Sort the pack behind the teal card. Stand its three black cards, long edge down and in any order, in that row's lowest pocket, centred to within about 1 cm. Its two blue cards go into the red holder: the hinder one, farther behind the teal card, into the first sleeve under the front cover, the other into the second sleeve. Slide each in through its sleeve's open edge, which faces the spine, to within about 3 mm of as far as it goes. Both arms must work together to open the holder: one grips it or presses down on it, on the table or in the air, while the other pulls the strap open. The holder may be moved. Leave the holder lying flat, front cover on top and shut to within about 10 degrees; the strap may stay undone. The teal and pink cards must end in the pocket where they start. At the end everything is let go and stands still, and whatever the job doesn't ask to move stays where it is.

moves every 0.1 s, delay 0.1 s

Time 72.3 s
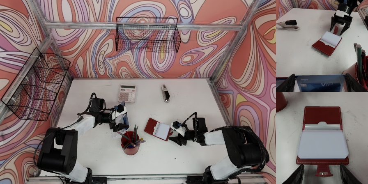C550 R554717345427560532540500592061 L489689354588545518520500402085

R499506501
R500505502
R500504501
R501504501
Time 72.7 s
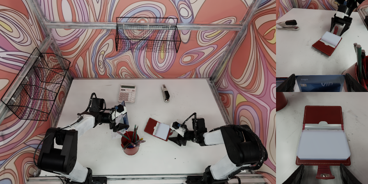C550 R553718345426560532540499592061 L489689354588545518520500402085

R501505501
R501505500
R501504500
R501502500
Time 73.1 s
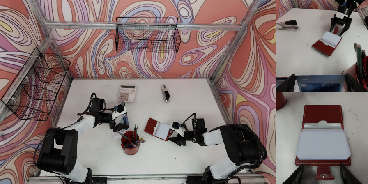C550 R553719345426560532540500592061 L489689354588545518520500402085

hold
hold
hold
hold
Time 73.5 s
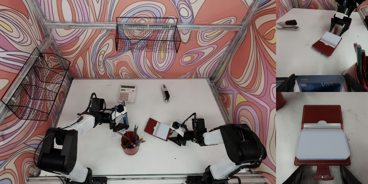C550 R553719346427560533541500591061 L489689354588545518520500402085

hold
hold
R500500500
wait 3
L506485502
L513469503
L518460508498496501500
L519462511494491502500
L519480513487483503500
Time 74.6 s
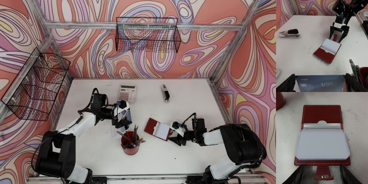C550 R553719346427560533541500591061 L494678355589542518518504402085

L519495514482477504500
L519502517480472504500
L518499522482470504500
L517496526485468503500
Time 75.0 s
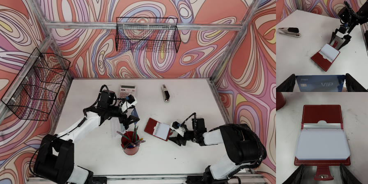C550 R553719346427560532541500591061 L503674356584549522532489406085

L516495527486467503500
L513500525486467503500
L511505525485467503500
L508513523484467503500
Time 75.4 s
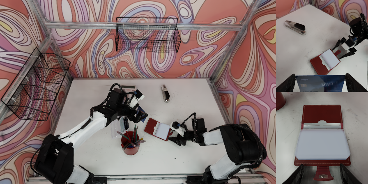C550 R553719346427560532541500591061 L511670359576554535553478418085

L506519520483467504500
L504521517483467505500
L503521516483467505500
L501522514483467505500
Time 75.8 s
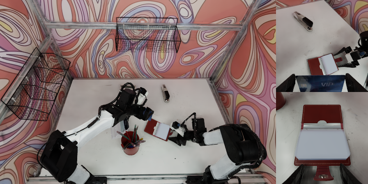C550 R553719346427560532541500591061 L516672361567561542569469435085

L499524513483467505500
L498526511483467505500
L497527509484468505500
L497528508484468506500
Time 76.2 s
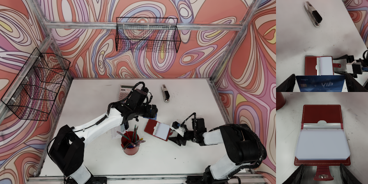C550 R553719346427560532541500591061 L521675362553571547584461463085

L496528507484468506500
L497528507484468506500
L495529505484468507500
L495529504484469507500
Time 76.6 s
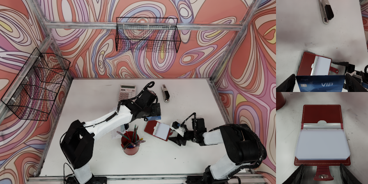C550 R553719346427560532541500591061 L525680363540579546591459492085

L493530503484469508500
L492531501484469508500
L491532500484469509500
L489534498484470509500
